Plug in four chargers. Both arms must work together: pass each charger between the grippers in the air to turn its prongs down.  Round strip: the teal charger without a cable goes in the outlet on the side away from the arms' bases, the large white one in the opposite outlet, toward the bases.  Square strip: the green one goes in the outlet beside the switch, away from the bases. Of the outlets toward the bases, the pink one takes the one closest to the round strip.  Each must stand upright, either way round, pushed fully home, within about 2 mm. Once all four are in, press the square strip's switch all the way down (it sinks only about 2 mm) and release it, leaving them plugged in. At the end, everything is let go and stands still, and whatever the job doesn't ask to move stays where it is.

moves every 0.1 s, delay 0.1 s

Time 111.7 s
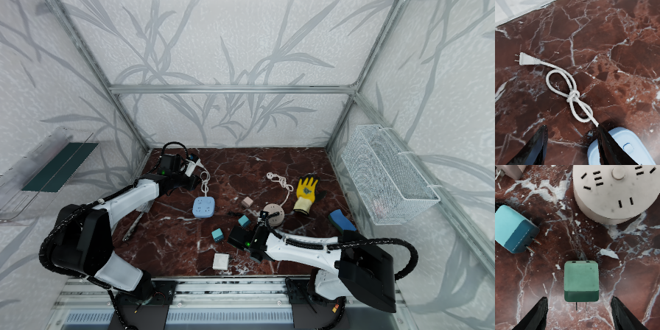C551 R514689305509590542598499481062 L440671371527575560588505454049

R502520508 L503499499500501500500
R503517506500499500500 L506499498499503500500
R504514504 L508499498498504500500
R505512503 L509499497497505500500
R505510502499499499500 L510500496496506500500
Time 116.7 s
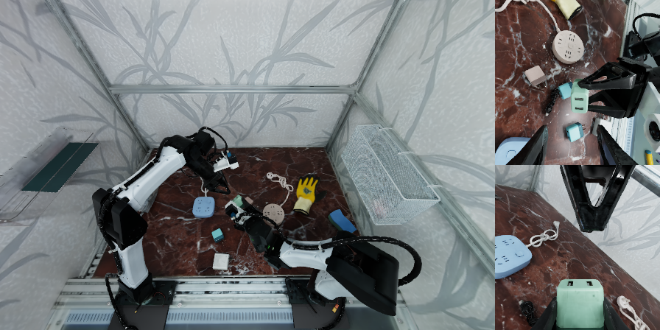C551 R492659333455517588571447546040 L482647339562576482525459413049

R493481502506497506490 L501500491495502499500
R494482501505498507490 L500501492495502499500
R495483501504498507490 L500501492495501499500
R495483502504499507490 L500502492495501499500
R496484501504499507490 L500502493495501499500
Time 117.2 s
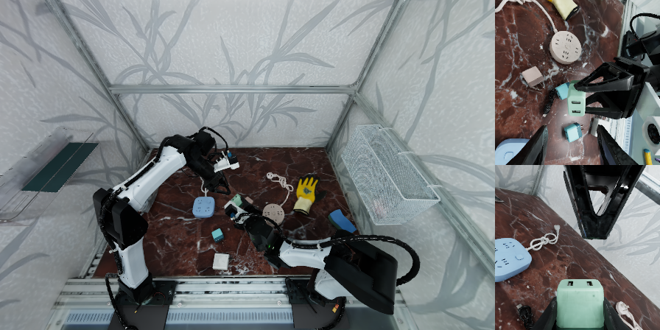C551 R492659333454515587570446546040 L483647339562576481524458413049

R497486502504499506490 L499502494496501500500
R497488502503499505490 L499502495497500500500
R498493501502500503490 L499502497
R499496501 L499501498
R499498500 L499502499
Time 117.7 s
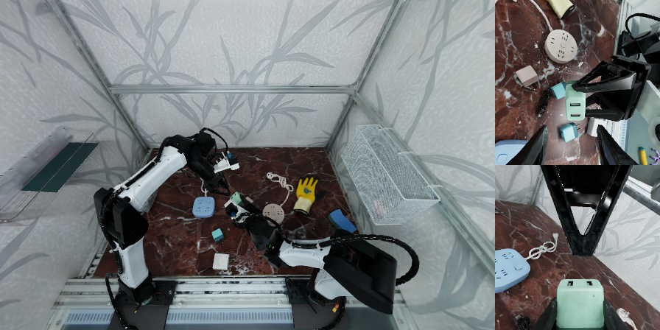C551 R491655334452509587573448545040 L483647337563575478523455414049

hold
hold
hold
hold
L500498501
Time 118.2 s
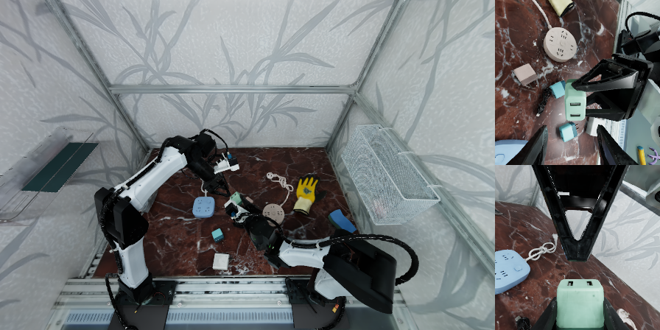C551 R491655334452509587573448545040 L483648337562575477523454414049

L500498501
L500498501
L500498500
L499498500
L499498500
L499498500
L500498499
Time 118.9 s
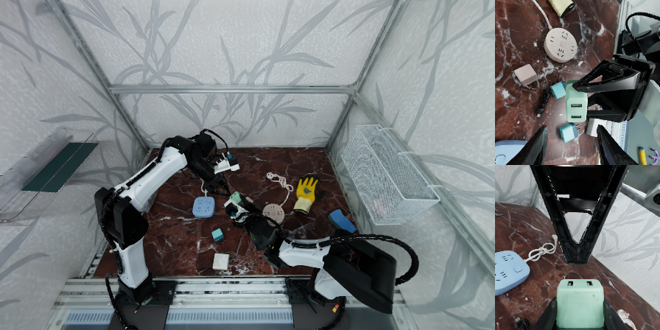C551 R491655334452509587573448545040 L483648337562575477524454414049

L500498499
L500498500
L506502501502498500500
L514506501503496500500
L518511499504497500500
L519514499504499500500
L515515501503499500500
L512514502503499501500
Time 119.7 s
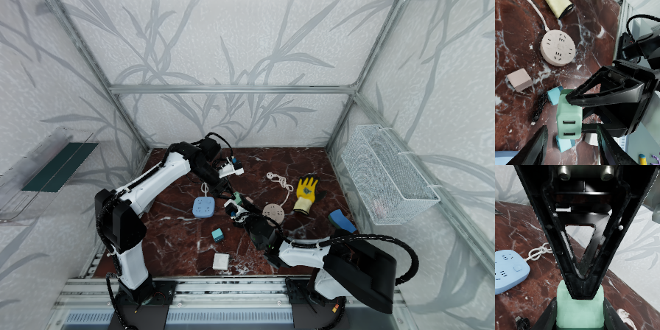C551 R491655334453509588573448545040 L488652334563574478524454415049

L509512502503499501500
L509510501
L506508501
L504506502502500501500
L502503502
